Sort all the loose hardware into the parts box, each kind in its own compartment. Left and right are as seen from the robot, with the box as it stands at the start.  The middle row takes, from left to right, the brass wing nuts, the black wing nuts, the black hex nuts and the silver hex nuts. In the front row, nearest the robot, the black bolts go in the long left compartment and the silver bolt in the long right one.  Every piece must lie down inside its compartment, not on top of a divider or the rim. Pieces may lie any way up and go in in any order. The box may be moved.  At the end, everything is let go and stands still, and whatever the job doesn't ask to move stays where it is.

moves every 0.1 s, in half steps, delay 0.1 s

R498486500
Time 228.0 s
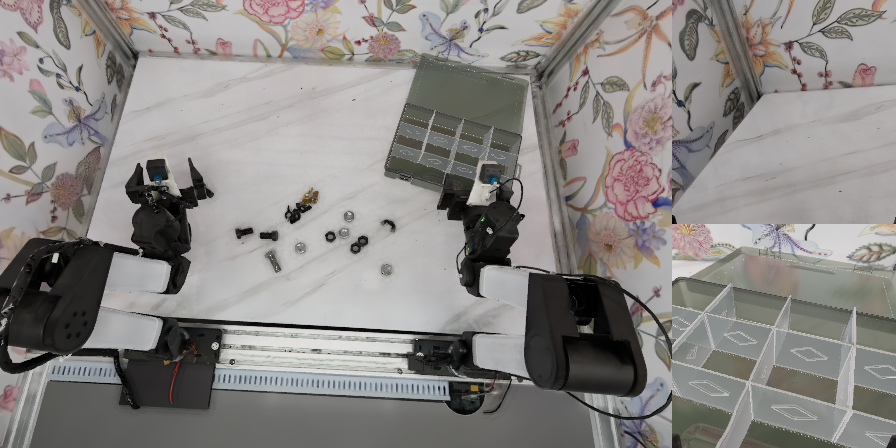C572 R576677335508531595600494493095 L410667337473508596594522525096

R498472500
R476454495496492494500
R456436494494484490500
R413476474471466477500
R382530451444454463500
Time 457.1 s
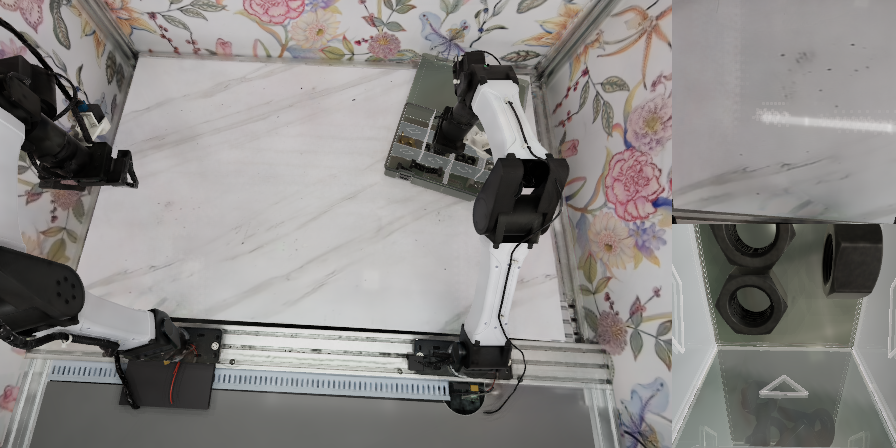C572 R564691359491600502470499405017 L394653316501600499600499506096

hold
hold
hold
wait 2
R498500500500500500514
R498500500500500500508
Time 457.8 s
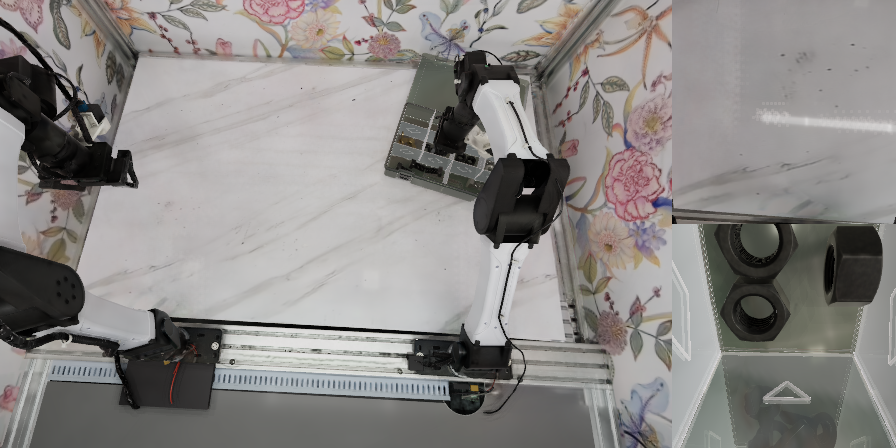C572 R564691359492600503469500405018 L394653316501600499600499506096

R498500500498500500506
hold
hold
R498510490
R497514488494500500500
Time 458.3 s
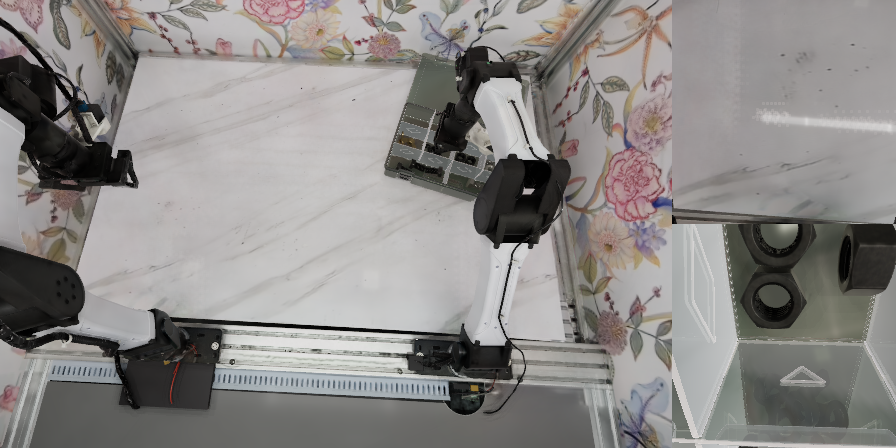C572 R564690360492600504469502405025 L394653316501600499600499506096

R500498492
R498484494496498498500
R496434490498486494500
R496390490502476492500
R497384470505450482535
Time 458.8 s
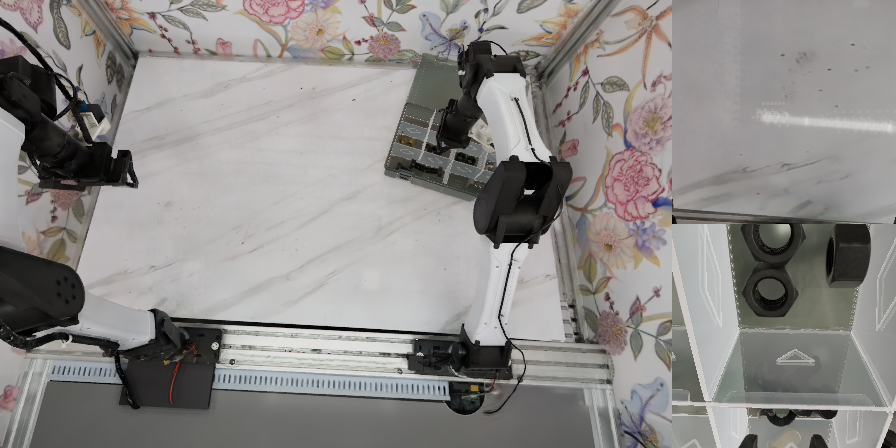C572 R565679361493600507471505404025 L394653316501600499600499506096

R495402444501426474535
R494436420496408466518
R499436426506396464500
R505434436514390463500
R508430454522388463500
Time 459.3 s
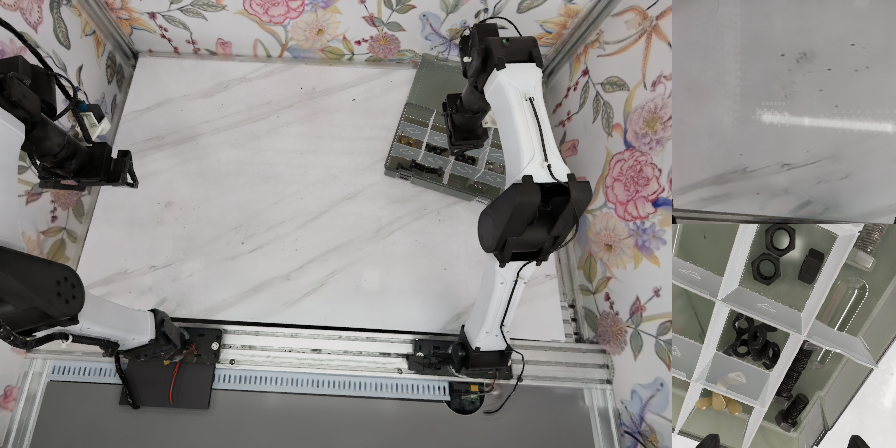C572 R564664346505600506521505402059 L394653316501600499600499506096

R507430470528386463500
R505436472526384461500
R503440474526388463500
R503440478524392463500
R501450488523408469500
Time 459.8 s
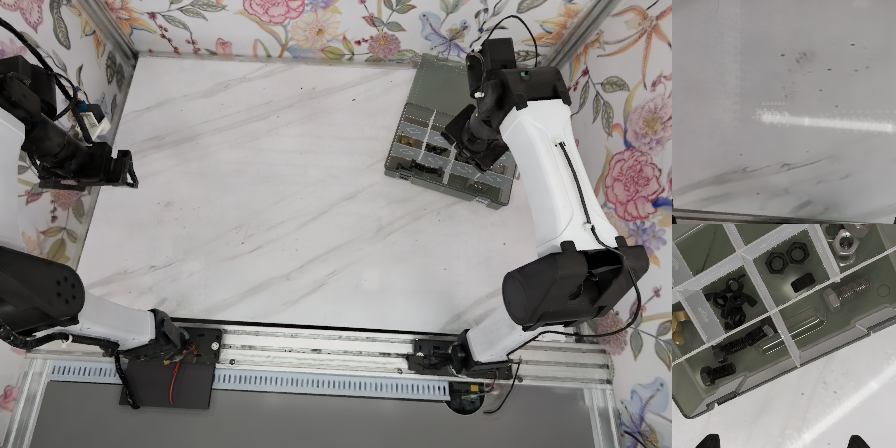C572 R566652334514596525577505437059 L394653316501600499600499506096

R498460498519424475500
R494476510515446481500
R495488514511464487500
R493496518510476492500
R493496518508484496500
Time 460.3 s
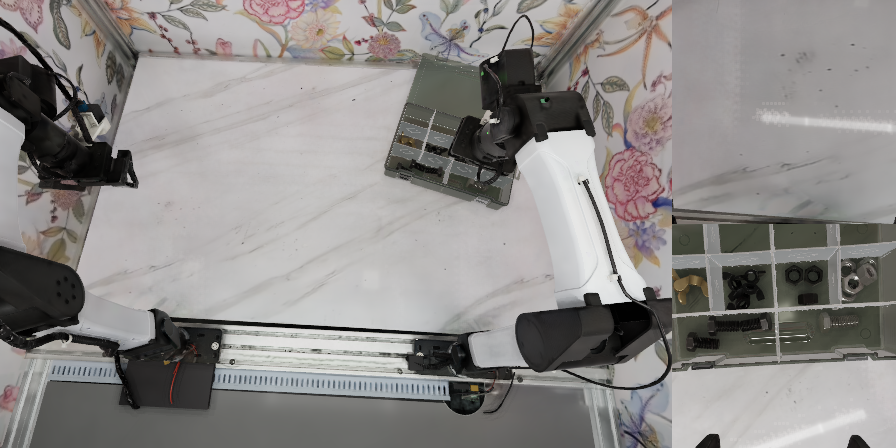C572 R567648331514593533593499464059 L394653316501600499600499506096

R493492518510490498500
R493492516510492500500
R493492516510494500500
R493494514508496500500
R494494510506496500500
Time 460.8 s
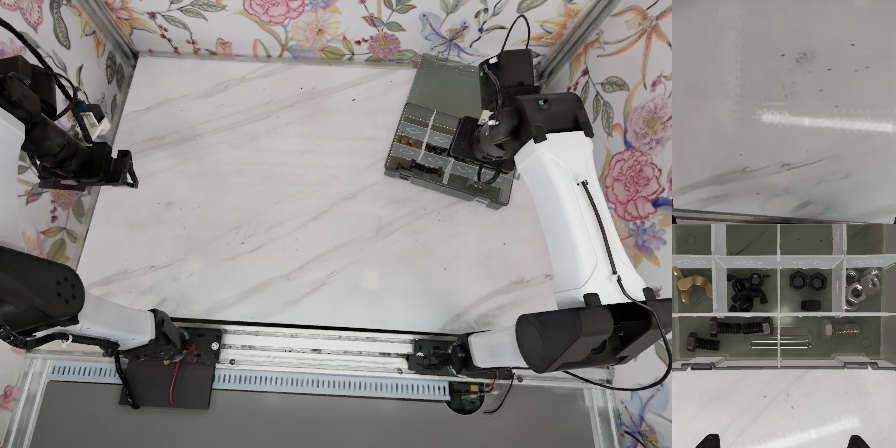C572 R566647333513592536595499468059 L394653316501600499600499506096

R498496506
hold
hold
hold
hold
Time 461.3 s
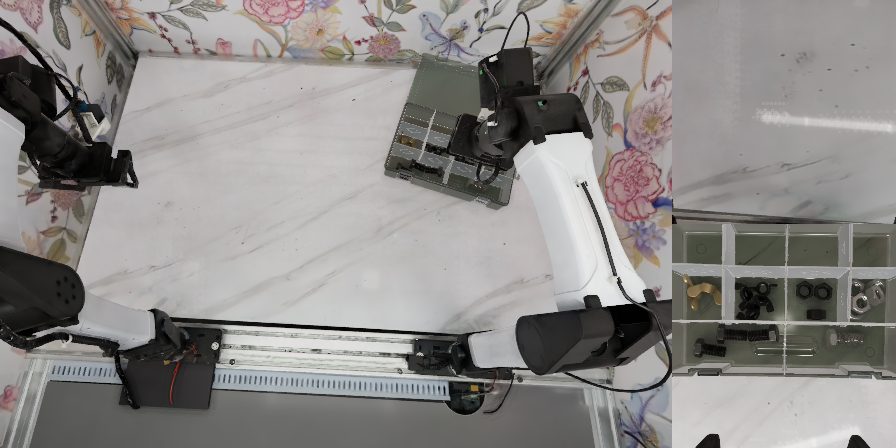C572 R565646334513591538595499469059 L394653316501600499600499506096

hold
hold
hold
hold
hold
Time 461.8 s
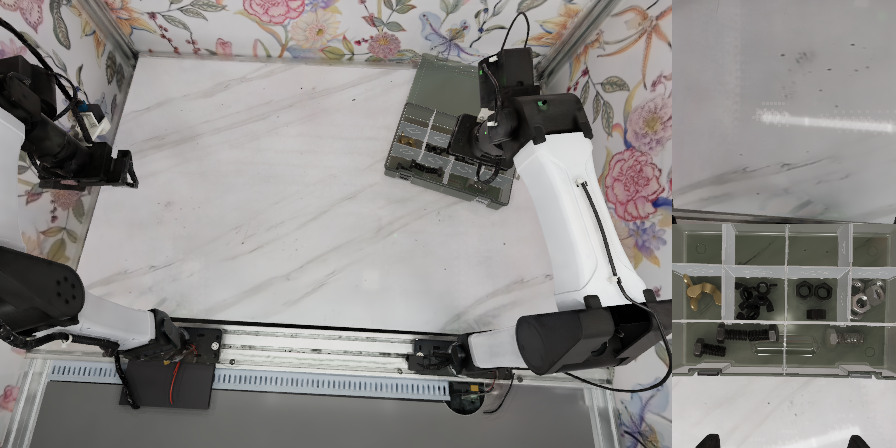C572 R565647334513591538595499469059 L394653316501600499600499506096

hold
hold
hold
hold
hold
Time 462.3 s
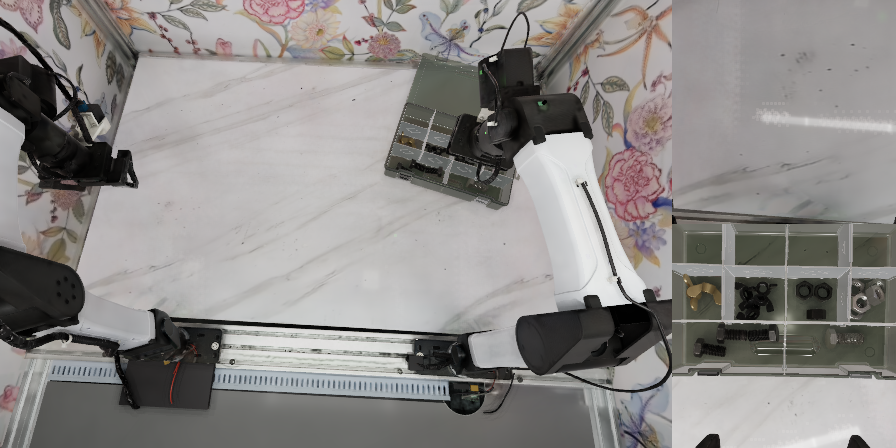C572 R565647334513591538595499469059 L394653316501600499600499506096

done
